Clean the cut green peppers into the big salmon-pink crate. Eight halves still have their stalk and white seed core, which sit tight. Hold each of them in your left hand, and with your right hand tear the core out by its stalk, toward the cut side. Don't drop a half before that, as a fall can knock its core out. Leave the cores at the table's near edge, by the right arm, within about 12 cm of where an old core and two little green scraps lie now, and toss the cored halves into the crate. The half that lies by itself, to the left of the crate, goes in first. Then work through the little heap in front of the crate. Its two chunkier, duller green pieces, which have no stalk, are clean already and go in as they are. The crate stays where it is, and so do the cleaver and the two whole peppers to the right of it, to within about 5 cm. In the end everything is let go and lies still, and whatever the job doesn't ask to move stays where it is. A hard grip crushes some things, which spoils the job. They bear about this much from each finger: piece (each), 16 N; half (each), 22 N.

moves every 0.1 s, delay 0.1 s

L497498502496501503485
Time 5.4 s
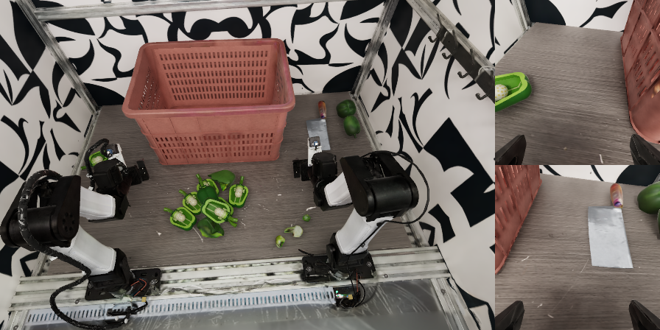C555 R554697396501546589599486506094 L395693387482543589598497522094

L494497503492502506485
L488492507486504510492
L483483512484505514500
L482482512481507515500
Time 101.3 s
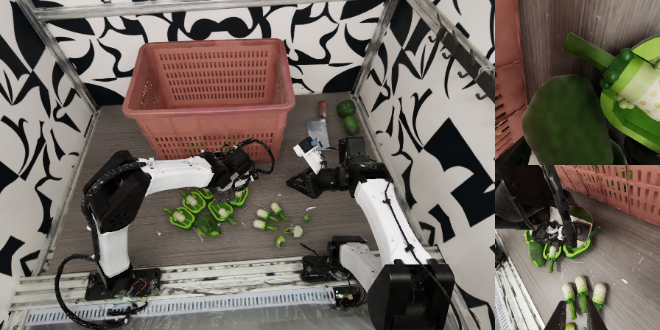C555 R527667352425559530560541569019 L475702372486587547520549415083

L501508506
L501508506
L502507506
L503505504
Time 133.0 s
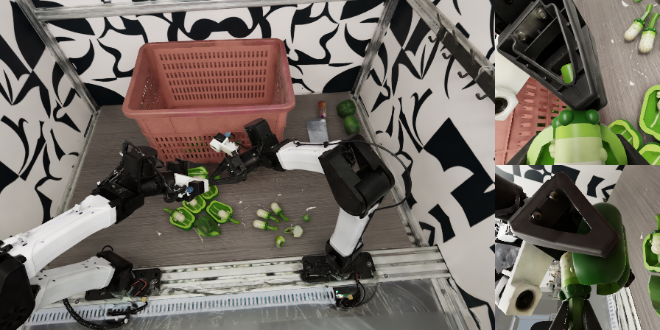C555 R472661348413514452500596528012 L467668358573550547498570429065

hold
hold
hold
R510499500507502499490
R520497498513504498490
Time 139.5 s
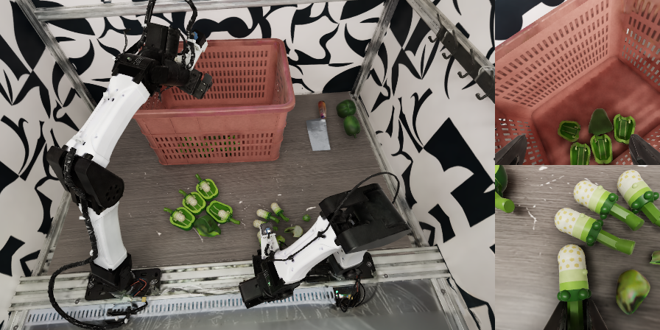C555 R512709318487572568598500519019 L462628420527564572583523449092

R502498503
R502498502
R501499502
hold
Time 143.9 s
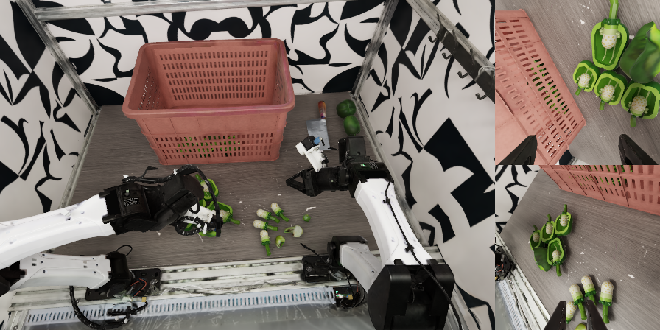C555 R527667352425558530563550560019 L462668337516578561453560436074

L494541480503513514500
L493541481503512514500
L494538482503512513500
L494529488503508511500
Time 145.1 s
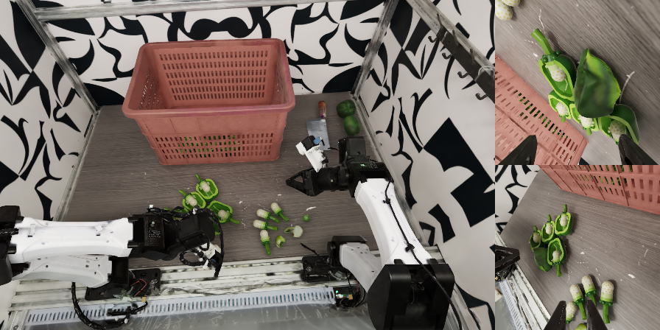C555 R527667352425558530563551559019 L464687330516578560432553450074

L491521502500502507500
L490519502500501507500
L490517500500501506500
L489515500499501506500
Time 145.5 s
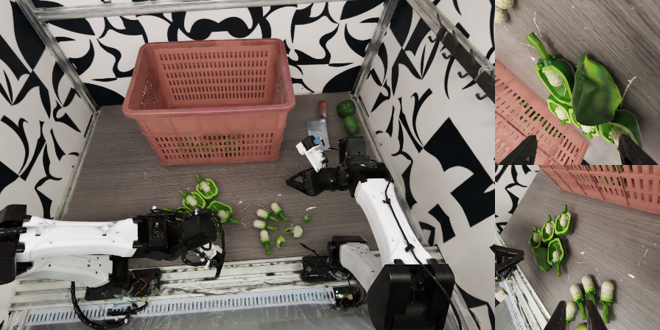C555 R527667352425558530563551559019 L464690331516578561430552451074

L489514499499501506500
L488513499499501506500
L488514498499501506500
L489512499499500505500
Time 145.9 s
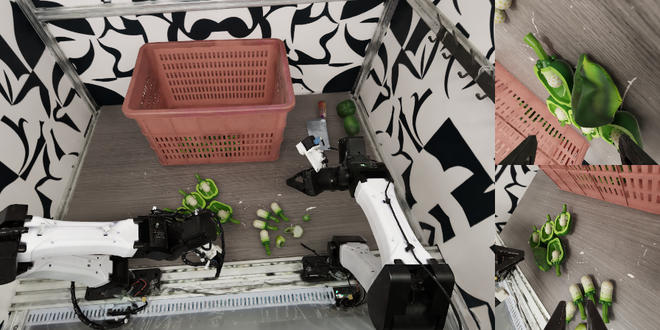C555 R528667352425559530563550559019 L464691331515578561430551451074

L494507499499500504500
L497503500
hold
hold
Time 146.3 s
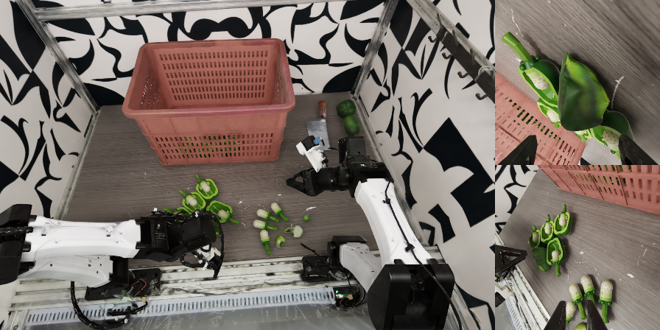C555 R528667352425559531563550559019 L462693331512579560428548451074

hold
L500502500501499503500
L501505502502497505500
L502505503503496506500
L504502505505495505500
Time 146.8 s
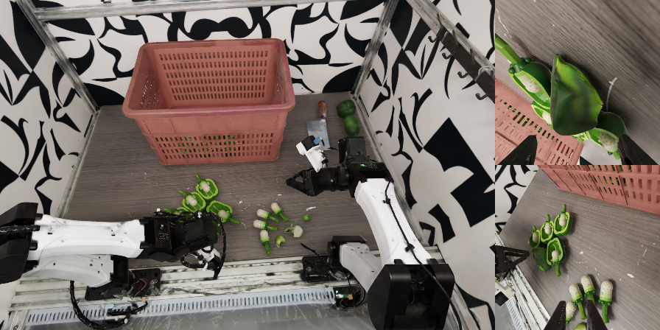C555 R528667352425559531563550559019 L460697331506580559425542449074

L507497506506494504500
L507496506506495503500
L506497506505496501500
L504498507504497499500
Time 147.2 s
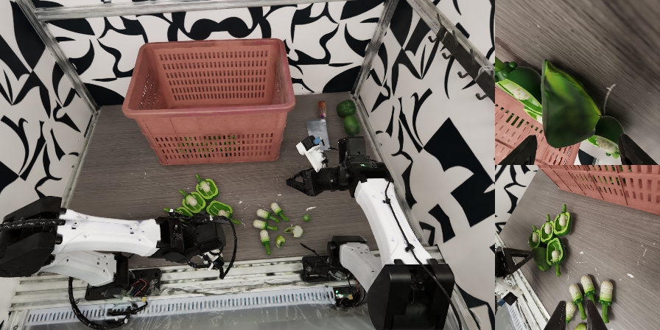C555 R528667352425559531563550559019 L461699332499579561424539448074

L505498506504498498500
L505500507503498498500
L504502508503499499500
L503502508503499499500
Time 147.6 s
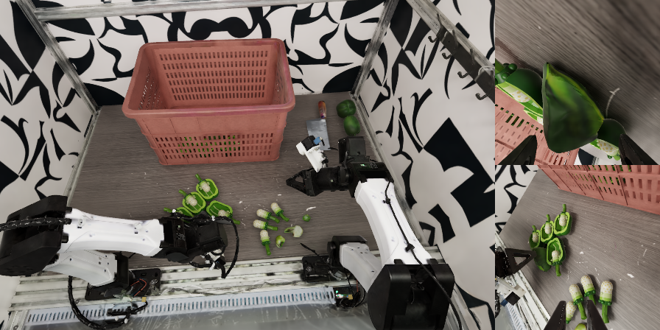C555 R528667352425559531563550559019 L462699333499579562425540448074

L502503509503499499500
L501505508
L500506508
L500506507
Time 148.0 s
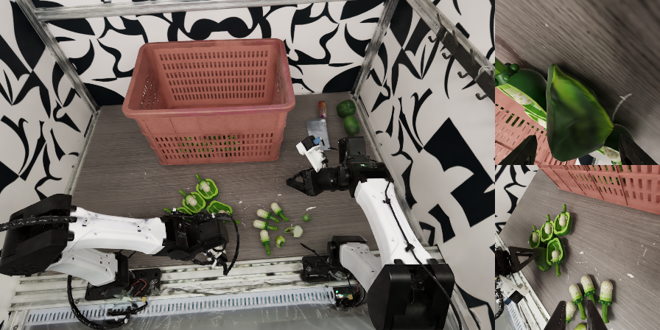C555 R528667352425559531563550559019 L462701335499578562426541447074

L500506507
L500505507
L500506507
L501507507
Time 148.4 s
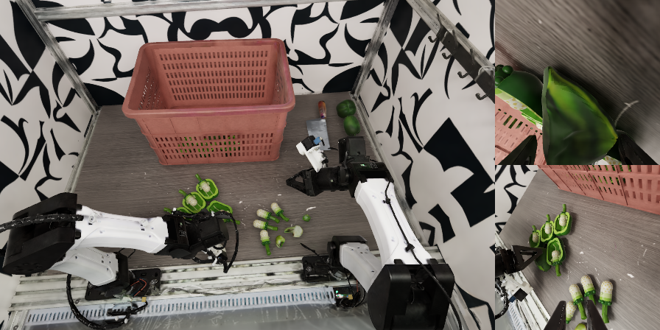C555 R528667352425559531563550559019 L462702336499578563426541447074

L501507506
L501507506
L501507506
L500507506
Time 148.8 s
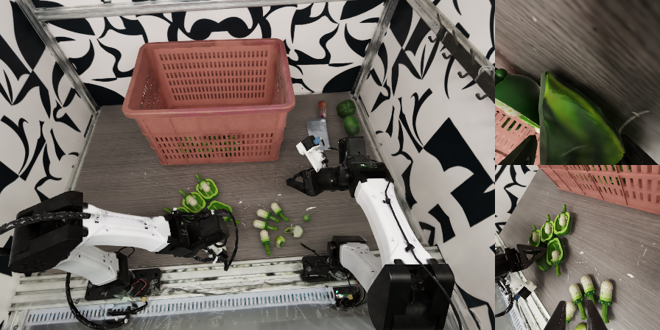C555 R528667352425559531563550559019 L462704338499577563426542448074

L500505504
L500503502
L500502501500501500495
L500502501500500500495
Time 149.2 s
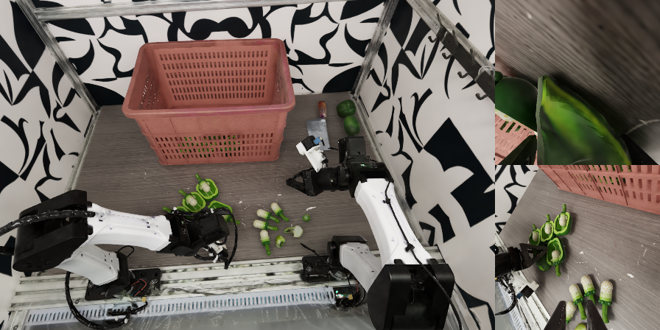C555 R528667352425559531563550559019 L462705339499577563426542448072

L499502500500500501495
L500501500501500500495
L500500500501500500495
L501499501501500500495
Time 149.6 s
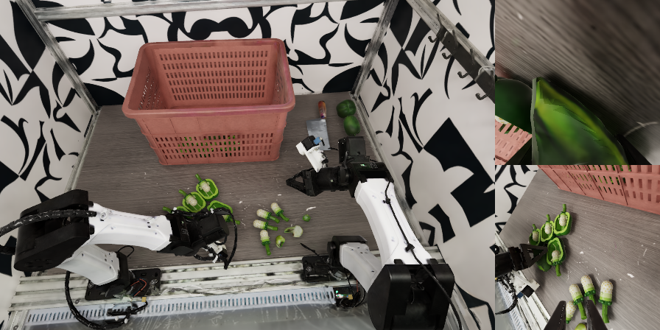C555 R528667352425559530563550559019 L462706339499577563425541448065

L501499500501500500495
L501499500500500500495
L500500500500500500495
L500500500500500500495
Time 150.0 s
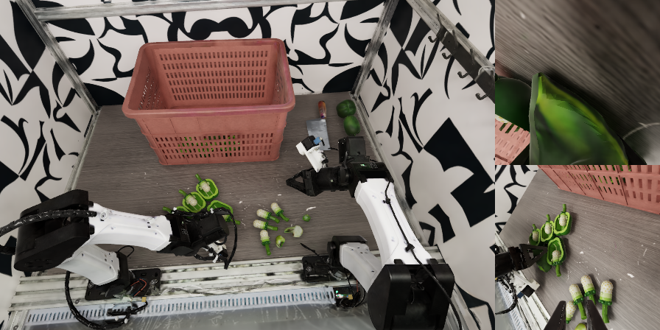C555 R528667352425559530563550559019 L462706339499577563426542448060

L500500500500500500495
L500500500500500500508
hold
hold
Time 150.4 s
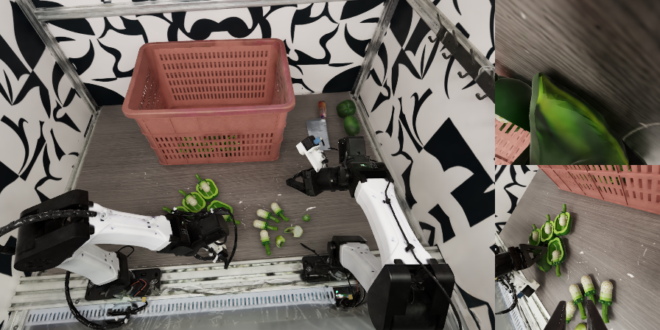C555 R528667352425559530563550559019 L462705339499577564426542448059

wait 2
L500485498
L500471496
L499447499500498498500
L501428503501497493500
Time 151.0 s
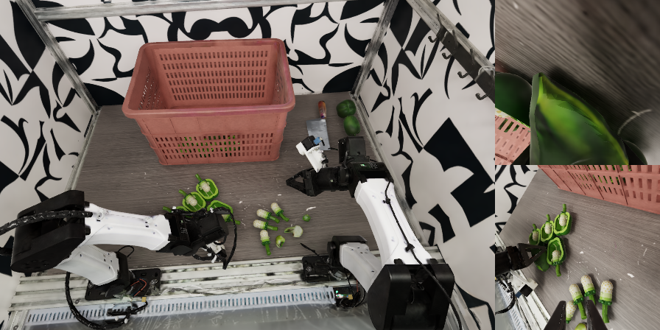C555 R528667352425559530563550559019 L461701339498578563425540448059

L499419511501494488500
L492422517500491486500
L486428522498489485500
L487431523497490484500
